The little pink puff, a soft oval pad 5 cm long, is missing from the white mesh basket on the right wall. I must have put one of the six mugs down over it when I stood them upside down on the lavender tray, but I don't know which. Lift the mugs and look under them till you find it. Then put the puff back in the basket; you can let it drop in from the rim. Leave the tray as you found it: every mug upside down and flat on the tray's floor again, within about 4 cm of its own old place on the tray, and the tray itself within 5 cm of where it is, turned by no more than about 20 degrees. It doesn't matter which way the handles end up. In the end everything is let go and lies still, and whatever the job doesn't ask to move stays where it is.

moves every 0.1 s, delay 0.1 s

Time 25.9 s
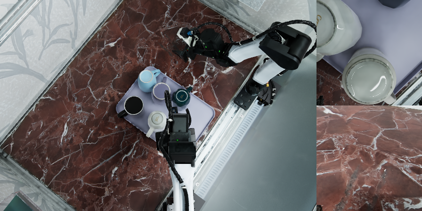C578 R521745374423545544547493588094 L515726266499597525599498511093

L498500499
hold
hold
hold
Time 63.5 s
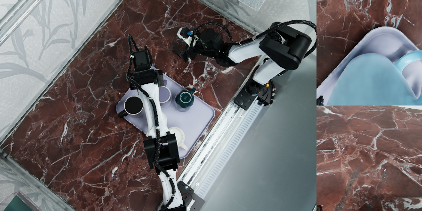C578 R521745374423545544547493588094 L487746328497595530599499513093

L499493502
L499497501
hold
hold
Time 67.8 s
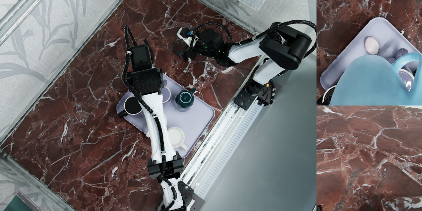C578 R521746373423547544547493588094 L488710316494595532599501514075

R485494477488508484486 L477497458505502500490
R480494469484510480479 L471500442505502500490
R483503463481513474486 L468502436504503501490
R487512460479515470485 L468504434504504501490
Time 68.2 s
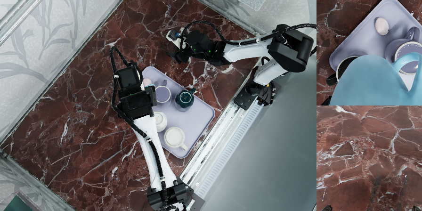C578 R511740365429558540547496588072 L481707298495594534599499516075

R490519458479515468492 L469507435502506500490
R493524456478515467495 L473511437501506499490
R494523454478514467500 L476512439499507498490
R492521453479514468500 L486515453497506497490
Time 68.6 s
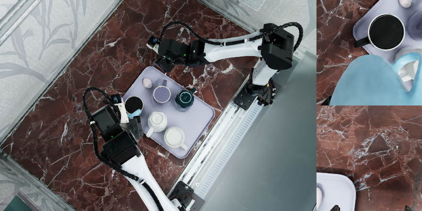C578 R498739351447579532553502585060 L469705273492593537598501519075

R492519450479513469500 L493516465495506496490
R495519452481512471500 L502517482495506495490
R499518455482511472500 L507518493495506494490
R503515469488509478500 L508516498496505494490
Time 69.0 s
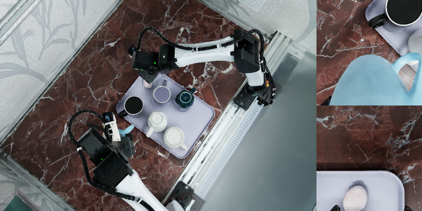C578 R486741336468593520561505579060 L464705261491593536598503517075

R504511480492507484500 L507515499497503494490
R512508489496505488500 L507515500497502494490
R514506494498503491500 L506515500497502495490
R514506495498502492500 L505513500497501495490
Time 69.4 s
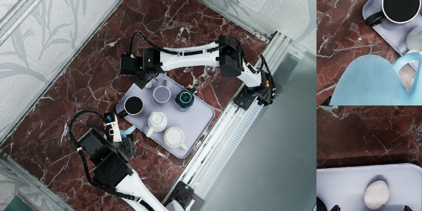C578 R483742331478596514566504575060 L465706261493593535599502515075

R512506496499501493500 L503510500498501496490
R510506496499501494500 L502507501498501497490
R509506496499501495500 L501506501
R507505497499501496500 L500504501
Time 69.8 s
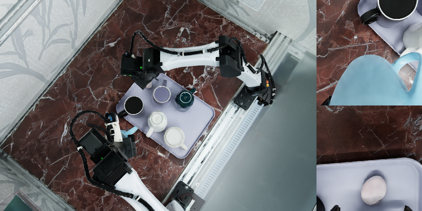C578 R485742330481597514567503574060 L466708261496594534599499514075

R505505497500500497500
R503503498
hold
hold
